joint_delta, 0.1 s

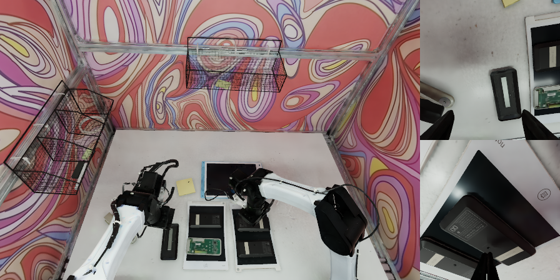R joints 42 115 83 -66 0 -1, 255 -84 46, -11 -10 -99, 67 -74 0, 2. L joints -11 71 52 -56 -1 0, 240 261 117, 24 -4 -97, -18 -98 0, 75. Camera -87 114 894, 66 -4 -75, -3 -100 3

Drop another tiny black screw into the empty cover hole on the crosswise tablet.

R501522501501501491498 L500500500500500500501
